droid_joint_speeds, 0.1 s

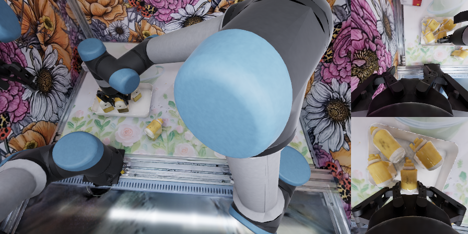R joints -126 -61 96 -125 -90 42, 261 282 75, 0 1 -100, 20 -98 -1, 44. L joints -160 -130 124 -84 -90 20, 160 503 290, 0 0 -100, -1 -100 0, 85. Camera -120 10 689, 47 3 -88, 7 -100 0

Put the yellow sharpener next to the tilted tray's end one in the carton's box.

[0.00, 0.00, 0.00, 0.00, 0.00, 0.00, 0.95, 0.00, 0.00, 0.00, 0.00, 0.00, 0.00, 0.00]
